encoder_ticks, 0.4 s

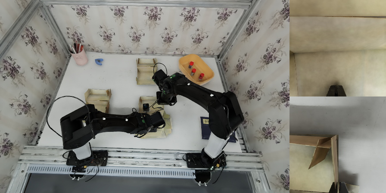R joints 36 106 79 -59 3 33, 290 -94 81, 13 2 -99, 6 -100 -1, 1. L joints -68 100 54 -24 -16 -67, 181 -11 18, 39 -18 -90, -1 -98 19, 0. Camera -118 15 832, 51 0 -86, 2 -100 1
2457,3253,2951,1380,2088,2426,1,1276,3190,2668,1771,1866,1290,0

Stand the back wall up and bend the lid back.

2431,3353,3054,1206,1986,2404,0,1284,3199,2660,1788,1896,1307,0
